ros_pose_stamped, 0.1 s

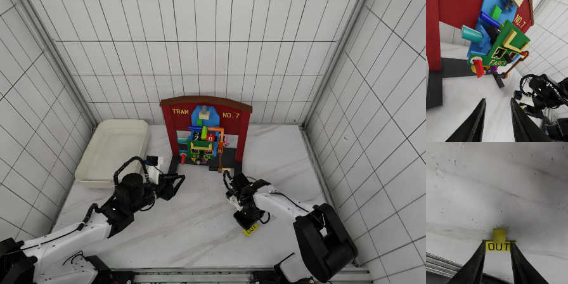R 196 -195 26, -1 0 -100, 63 -78 0, 37. L 294 58 197, 67 -70 -25, -51 -68 53, 40. Camera -120 -62 880, 64 0 -76, 0 -100 0
right_pose: {position: {x: 0.1962, y: -0.1954, z: 0.0259}, orientation: {x: -0.943, y: -0.332, z: 0.004, w: 0.001}}
right_gripper: {position: 0.0374}
left_pose: {position: {x: 0.2941, y: 0.0578, z: 0.1965}, orientation: {x: 0.785, y: -0.091, z: 0.473, w: 0.390}}
left_gripper: {position: 0.0397}

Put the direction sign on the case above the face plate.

right_pose: {position: {x: 0.2024, y: -0.1918, z: 0.0191}, orientation: {x: -0.942, y: -0.336, z: -0.013, w: -0.001}}
right_gripper: {position: 0.0381}
left_pose: {position: {x: 0.2941, y: 0.0578, z: 0.1965}, orientation: {x: 0.785, y: -0.091, z: 0.472, w: 0.390}}
left_gripper: {position: 0.0405}
